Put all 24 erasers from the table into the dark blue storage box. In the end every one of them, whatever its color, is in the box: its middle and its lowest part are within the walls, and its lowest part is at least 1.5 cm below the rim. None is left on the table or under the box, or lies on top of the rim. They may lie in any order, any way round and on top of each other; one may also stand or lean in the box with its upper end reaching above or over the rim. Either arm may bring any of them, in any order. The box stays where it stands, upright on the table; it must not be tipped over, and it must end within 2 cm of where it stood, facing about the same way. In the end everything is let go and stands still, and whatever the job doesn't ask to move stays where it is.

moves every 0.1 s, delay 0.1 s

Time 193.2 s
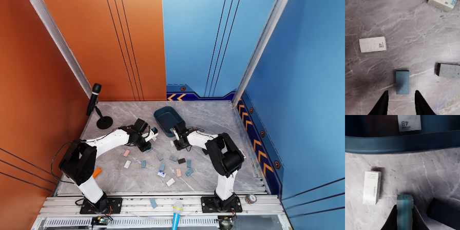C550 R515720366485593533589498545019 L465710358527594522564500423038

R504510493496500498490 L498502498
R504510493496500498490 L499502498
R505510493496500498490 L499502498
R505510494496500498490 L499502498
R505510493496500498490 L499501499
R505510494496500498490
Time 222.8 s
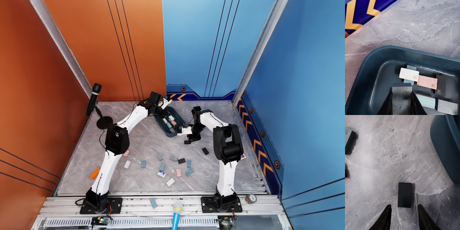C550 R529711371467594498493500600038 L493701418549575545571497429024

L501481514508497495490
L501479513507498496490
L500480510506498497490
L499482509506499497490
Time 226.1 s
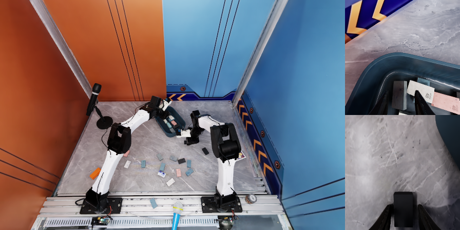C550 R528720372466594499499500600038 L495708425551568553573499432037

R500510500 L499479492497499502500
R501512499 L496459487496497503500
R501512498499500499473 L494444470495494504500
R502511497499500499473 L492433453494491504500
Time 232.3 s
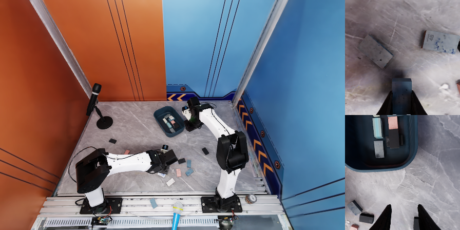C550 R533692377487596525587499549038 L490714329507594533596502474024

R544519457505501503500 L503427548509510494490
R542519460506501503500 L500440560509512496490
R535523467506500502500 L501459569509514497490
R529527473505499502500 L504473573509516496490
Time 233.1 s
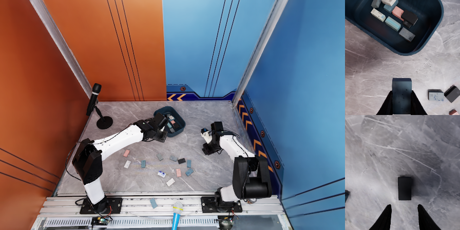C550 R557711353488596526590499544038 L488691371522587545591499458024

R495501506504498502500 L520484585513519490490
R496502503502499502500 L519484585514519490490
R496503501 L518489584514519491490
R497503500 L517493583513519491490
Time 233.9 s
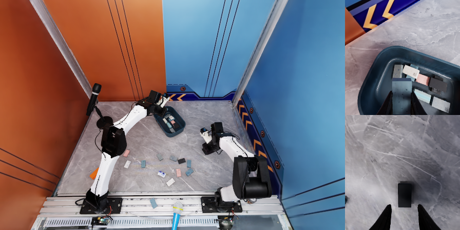C550 R557711354486595529589499545038 L491694418541574553579499439024

L512507511506510495490
L513496509507508494490
L510494508506505495490
L508496507504504495490
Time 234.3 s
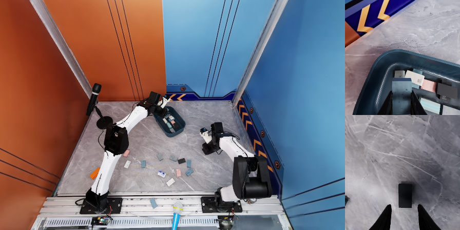C550 R556711354486595529589499545038 L492698421546573551575500434023

L507495506503504496490
L506495506503504496490
L505496506503503497490
L503496506503502497490
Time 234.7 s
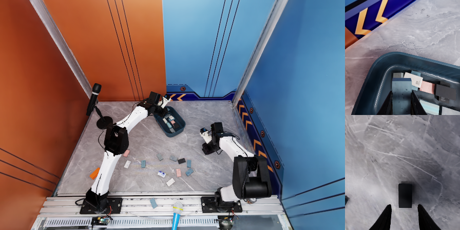C550 R556711354486595529589499545038 L493698421549571551573499432023

L501496505
L500496503
L500498502
hold
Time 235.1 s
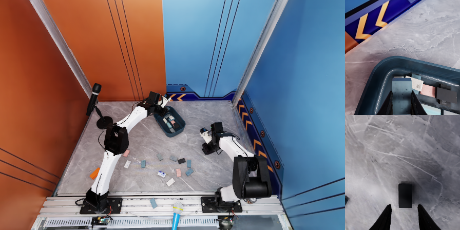C550 R556711354486595529589499545038 L494697422551569552572499431023

hold
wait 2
R501509501500501500500 L502511502
R502519502500502500500 L505522504
R501522503 L507536506
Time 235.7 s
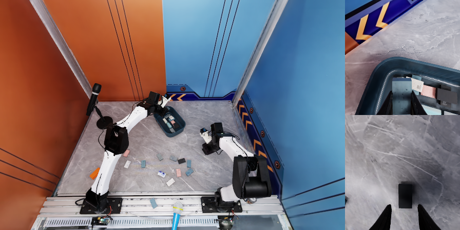C550 R556714354486595528589500545038 L494698423551568552572499431024

R500518506 L508545506
R500509510503502500500 L507539504
R500505511504502500500 L506530501
R501504508503501500500 L504518499500499500515
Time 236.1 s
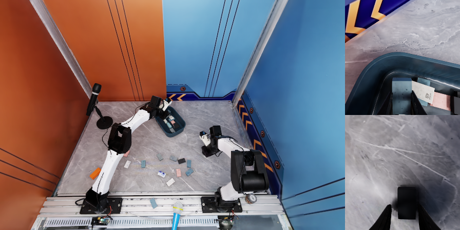C550 R556719354486595526590501545038 L495709425551569552572499431024

R501504505 L504510498500499500515
R501504504 L501496496499499501512
R500503504 L498487493
R500504503 L495467489496494502500
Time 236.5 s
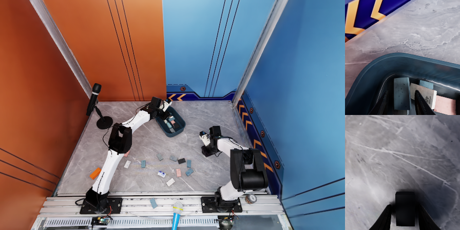C550 R556720355486595528590500544038 L495711426551568553572499431037

R500505501 L493445487495489501500
R501505500500501500473 L490426474493480501500
R501505499500501500473 L486412462491472501500
R501504497499501500486 L486424438490467501500
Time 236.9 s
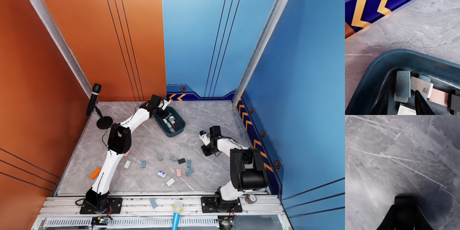C550 R556720356486594530590499544023 L493700422542573553581496441037

R500504496498501500489 L485448422488464501500
R500494496498501500489 L482485411485461503500
R500485496498501500489 L480508414485459503500
R499466498 L477521418485458504500
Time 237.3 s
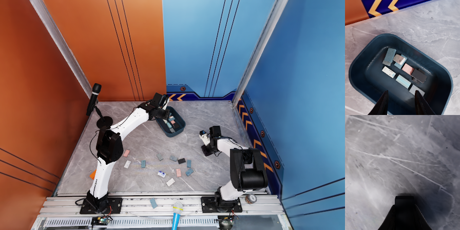C550 R556720356486594530590499544023 L494687401530578555593491463037

R497446502499500500490 L474522419486457504500
R491424512503499500490 L473515421488456504500
R484414516503497500490 L472511420490456504500
R471420518501497500490 L471512419490456504500
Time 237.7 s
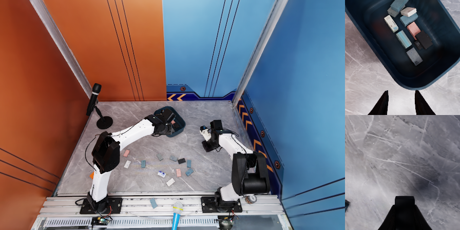C550 R554703360485594531589499545023 L494697373507589546600491503037

R462431519499497500490 L469516417489456505500
R450454524497498499490 L468521425490459506500
R445474529495499499490 L468524434491462506500
R442491534496500499490 L469522456494470506500
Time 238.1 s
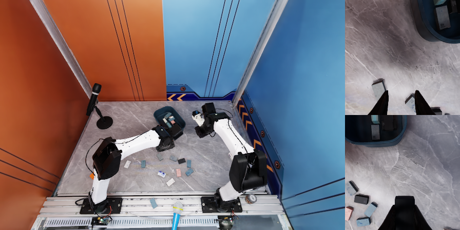C550 R538685370482593531586499552023 L493706351492594534593494537037

R441498538498501499490 L472520473497478506500
R441503542501501499490 L476512486499485506500
R440506544 L480507489499491506500
R448514540503501500490 L482504491499495506500
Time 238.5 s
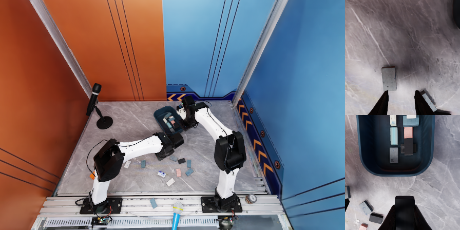C550 R519688381482595527584501554024 L490710347487594531586495551037

R457520535503501500490 L482504491499497507500
R474521524504501500490 L482504491498497507500
R484517519505501500490 L482504491498498507500
R492504514506501501490 L483502492498498507500
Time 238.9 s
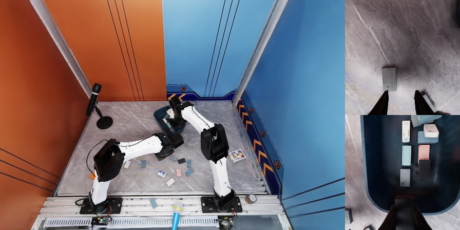C550 R506699389482595525583501555024 L489711346486594530584496554037

R495498511506501501490 L487500494499499506500
R496497508504501500490 L492497497500500504500
R497497506503501500490 L495497499
R498496505503501500490 L497498500
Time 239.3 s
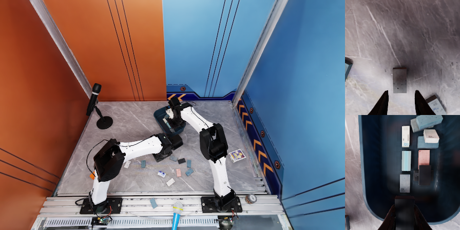C550 R505699390481595527583501555024 L486712345481594528584501555037

R497496505503501500490 L499498501
R497497505 L501497501
R498497503 L502497501
R499497503 L502497501
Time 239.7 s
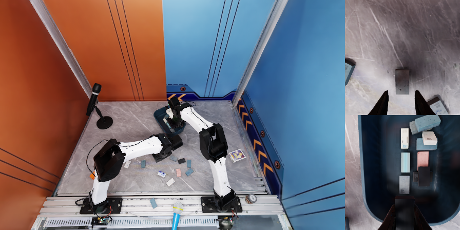C550 R505699391482594528584500554024 L485712345480594528584502555037

R500498502 L502497501
R500498502 L502497501
R499498502 L502497501
R500498501 L502497501
R500498501 L502498501
L502498501
L502498501
L502498501
L502498500
L501499500
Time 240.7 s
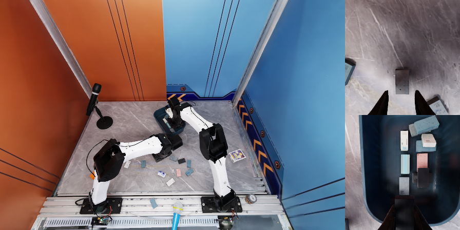C550 R505699391482594529584499554024 L485711345480594528584501555037

hold
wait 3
L501511502500498500500
L502521504
L501526504
